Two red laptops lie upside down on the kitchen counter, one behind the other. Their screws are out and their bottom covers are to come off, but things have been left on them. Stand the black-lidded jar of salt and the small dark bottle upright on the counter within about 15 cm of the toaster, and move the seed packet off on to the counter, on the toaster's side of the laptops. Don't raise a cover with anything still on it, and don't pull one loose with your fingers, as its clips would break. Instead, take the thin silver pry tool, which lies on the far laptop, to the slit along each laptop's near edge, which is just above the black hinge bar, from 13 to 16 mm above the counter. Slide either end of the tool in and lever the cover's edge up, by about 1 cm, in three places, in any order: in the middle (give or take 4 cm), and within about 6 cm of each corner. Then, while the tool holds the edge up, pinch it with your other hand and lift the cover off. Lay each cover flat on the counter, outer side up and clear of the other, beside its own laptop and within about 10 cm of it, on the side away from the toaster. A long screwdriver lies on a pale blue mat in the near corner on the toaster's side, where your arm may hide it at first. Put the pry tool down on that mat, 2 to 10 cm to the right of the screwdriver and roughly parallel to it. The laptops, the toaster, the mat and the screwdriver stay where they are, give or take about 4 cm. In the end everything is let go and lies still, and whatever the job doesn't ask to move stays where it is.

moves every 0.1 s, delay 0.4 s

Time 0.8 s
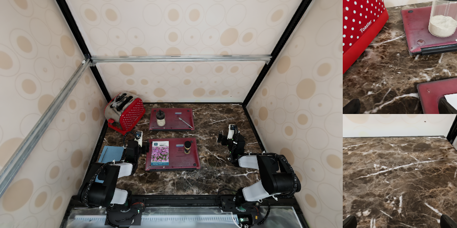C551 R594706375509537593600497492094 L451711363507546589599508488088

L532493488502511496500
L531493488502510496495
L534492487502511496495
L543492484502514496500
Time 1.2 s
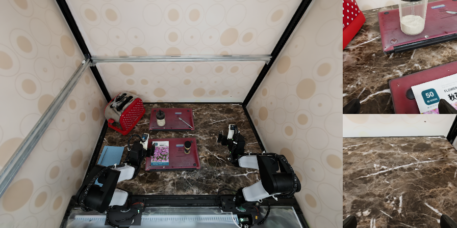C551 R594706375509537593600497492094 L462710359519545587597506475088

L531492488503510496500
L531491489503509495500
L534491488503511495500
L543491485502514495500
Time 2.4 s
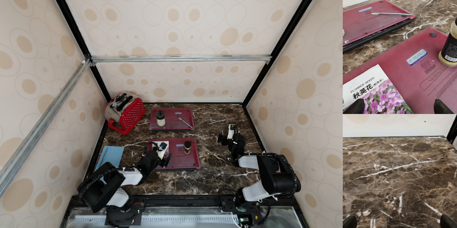C551 R594707375509537593600497492094 L493712344552545572580502441078

L526485497503507494500
L523486498503506495500
L519488498503505495500
L518488499503504495500
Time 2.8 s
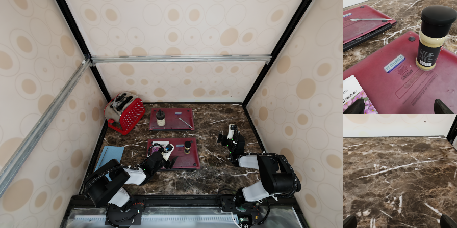C551 R594707375509537593600497492094 L502711341560543567574501433078

L517487500503504495500
L518486500503504495500
L518486500503504495500
L515487501502503495500
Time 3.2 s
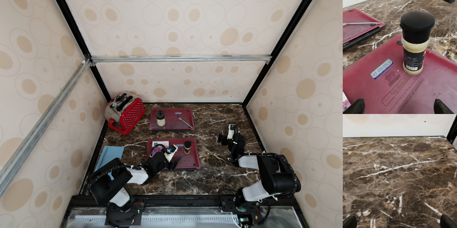C551 R594707375509537593600497492094 L506710340564543564571500429078

L512489501502502496500
L509488502502502496500
L509489502502502496500
L509489503502501496500
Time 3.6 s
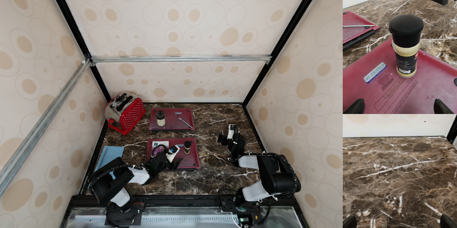C551 R594707375509537593600497492094 L509710339566542562568500427078

L508489503502501496500
L507490503502501496500
L504493501
L502497500
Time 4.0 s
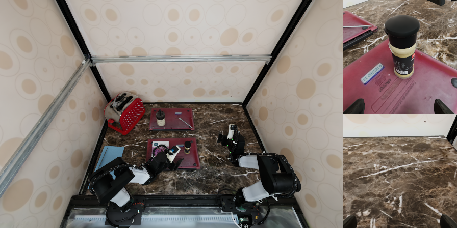C551 R594707375509537593600497492094 L510710338567542561568500426078

hold
hold
hold
hold
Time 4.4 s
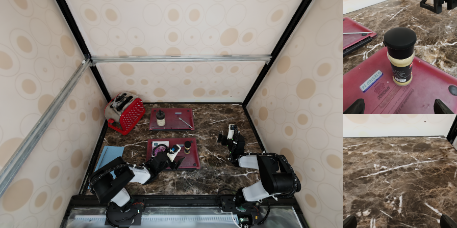C551 R594707375509537593600497492094 L512707339569538562567499426078

L507502506
L515504512
L522504518
L522503518
L519502516
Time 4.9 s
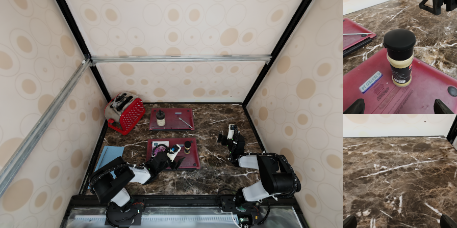C551 R594707375509537593600497492094 L512707339569538562567499426078

L513502511
L510502509
L507502508
L507502508
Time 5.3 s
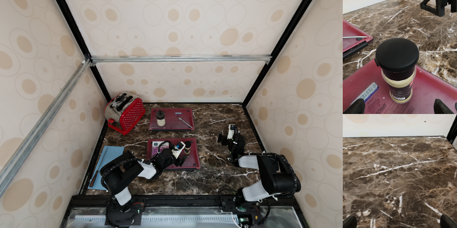C551 R594707375509537593600497492094 L519709345569538561566499425078

L506503507
L505504507
L505503506
L505503506
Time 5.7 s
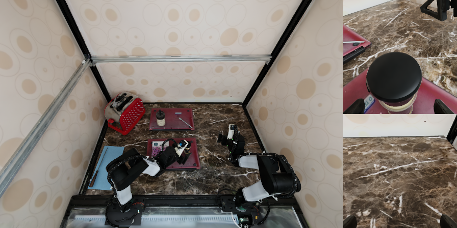C551 R594707375509537593600497492094 L523709348570537561566499425078

L503503505
L501504503
L499505501
L498505500
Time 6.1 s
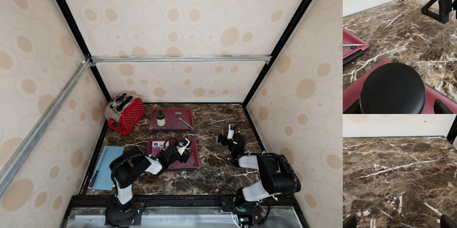C551 R594707375509537593600497492094 L525709350570537561566499425078

L498505500
L498505500
L498504500
L499504500
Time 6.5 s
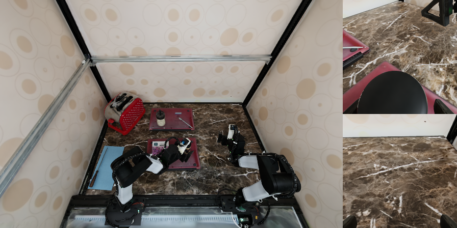C551 R594707375509537593600497492094 L526709351570536561566498425078

L499503500
L499502500
hold
hold
hold
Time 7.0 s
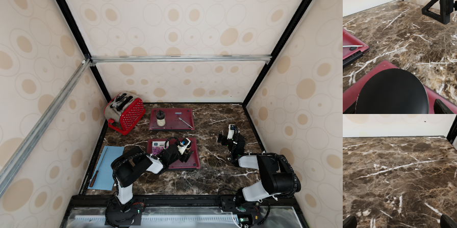C551 R594707375509537593600497492094 L526710350570537561566499425078

L500499501499500500460
L500499501500500500460
L500499501500500500467
L500498500500500500487
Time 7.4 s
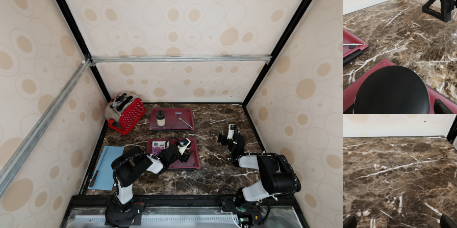C551 R594707375509537593600497492094 L526711350570538561566499425078

L500498500500500500488
L500498500500500500488
hold
hold
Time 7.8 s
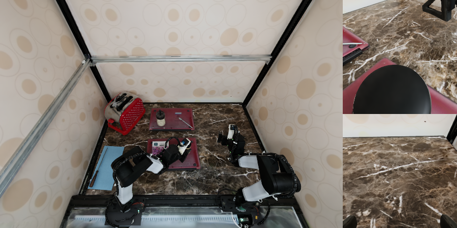C551 R594707375509537593600497492094 L526711350569539561566498425039

hold
hold
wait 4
L500490500
L500482500
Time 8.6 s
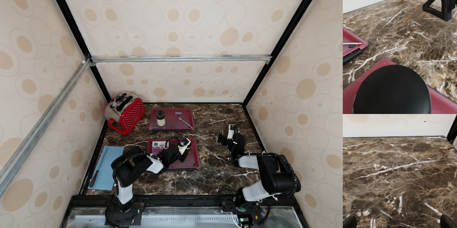C551 R594707375509537593600497492094 L526711350569539561566498425039

L496471501
L495460504502498497490
L483463508503494497490
L471473510503490497490
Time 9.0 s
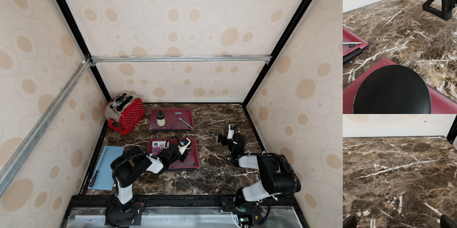C551 R594707375509537593600497492094 L526711350569540560566498425039

L462486512502488498490
L454498512500486500490
L452502511500485500490
L452499512501485499490
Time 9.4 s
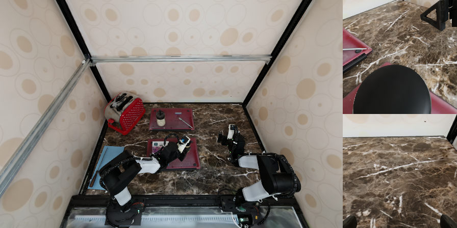C551 R594707375509537593600497492094 L524703349569541560567498425039

L464496510502488498490
L464494510503488498490
L462494510503487498490
L453496511503485498490
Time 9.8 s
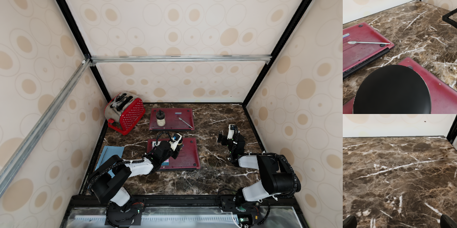C551 R594707375509537593600497492094 L510700352559541569576498435039

L462496509503487498490
L463496509503488498490
L462496509503488499490
L454496510502486499490
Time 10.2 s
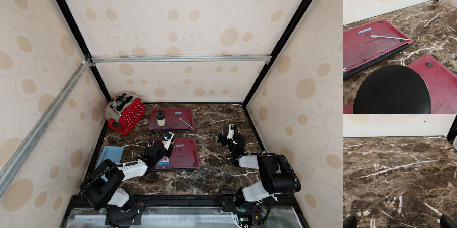C551 R594707375509537593600497492094 L499700355551541576583499445039

L463496508502488499490
L464497507502489499490
L462499507502488499490
L454500509502486499490
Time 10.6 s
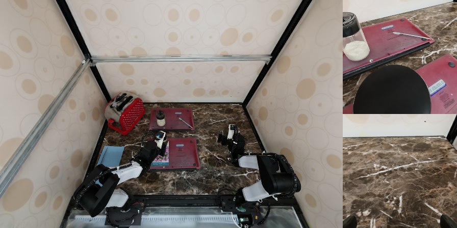C551 R594707375509537593600497492094 L486700358541540582590499456039

L464498507502490499490
L466497506503490499490
L465497506503490499490
L458498507503488499490
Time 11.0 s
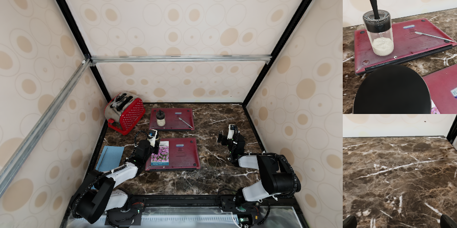C551 R594707375509537593600497492094 L476699360531540586594499466039

L467497506503491499490
L468496506503492500490
L466496506503492500490
L459497508503489500490
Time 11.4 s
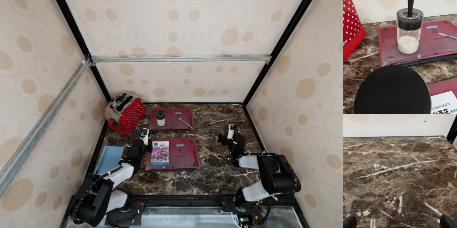C551 R594707375509537593600497492094 L461700362517541590598499481039

L469497506503492500490
L471499506504492500490
L468502508504492501490
L462504509504490501490
